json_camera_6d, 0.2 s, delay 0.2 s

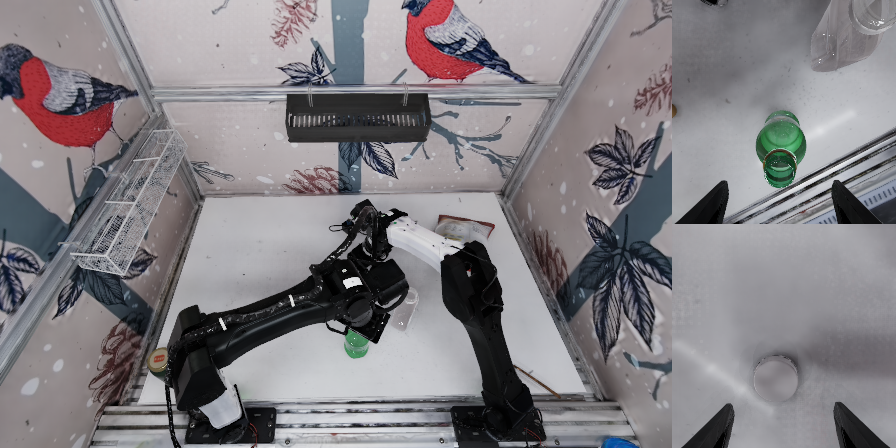R 87 114 1002, -16 47 87, 76 -49 41, 74. L 52 216 732, 13 44 89, 87 38 -31, 75. Camera 888, 0 -64 -77
{"right": {"position": [0.087, 0.114, 1.002], "rotation": [-0.624, -0.729, 0.281, 0.764, -0.494, 0.415], "gripper": 0.074}, "left": {"position": [0.052, 0.216, 0.732], "rotation": [0.480, -0.811, 0.334, 0.868, 0.384, -0.314], "gripper": 0.075}}

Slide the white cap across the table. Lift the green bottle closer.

{"right": {"position": [0.084, 0.117, 1.003], "rotation": [-0.625, -0.726, 0.286, 0.764, -0.494, 0.416], "gripper": 0.073}, "left": {"position": [0.051, 0.219, 0.735], "rotation": [0.479, -0.811, 0.338, 0.870, 0.385, -0.309], "gripper": 0.074}}
